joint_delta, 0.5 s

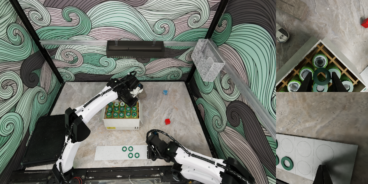R joints 51 53 17 -31 0 48, 118 -161 17, 25 30 -92, 8 -96 -29, 0. L joints -43 128 132 -72 1 2, 369 -56 185, 25 -27 -93, -72 -69 1, 30. Camera -117 -58 865, 65 -4 -76, -3 -100 2

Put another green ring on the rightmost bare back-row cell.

R498512485465494496500 L501530540494500502498
